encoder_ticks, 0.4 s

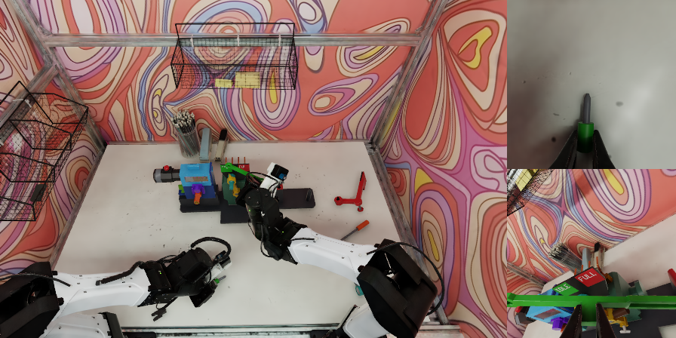R joints 47 87 50 23 35 47, 374 -53 226, 96 18 -20, 2 -78 -62, 13. L joints -57 77 28 -11 -2 -1, 158 66 14, 29 -40 -87, -82 -57 -1, 13. Camera -129 -56 880, 64 0 -77, -1 -100 0
2579,3033,2611,2308,2441,2582,13,1396,2926,2368,1923,2028,2036,13

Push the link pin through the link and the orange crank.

2579,3032,2611,2307,2441,2582,0,1476,2835,2408,1845,2150,2016,0
